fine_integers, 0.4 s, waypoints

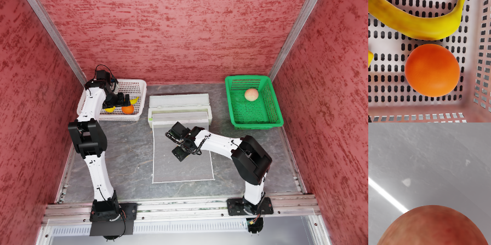R 264 -12 43, 16 18 -97, 67 -74 -3, 69. L 520 315 112, 33 -13 -94, -1 -99 14, 91. Camera -115 -1 948, 52 -2 -85, -4 -100 0
26394,-1244,4300,-28100,-10780,-3350,6879,51969,31515,11209,29605,270,4978,9080

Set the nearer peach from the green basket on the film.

26525,-1094,4233,-28000,-10766,-3651,6666,51969,31515,11209,29605,271,4966,9080
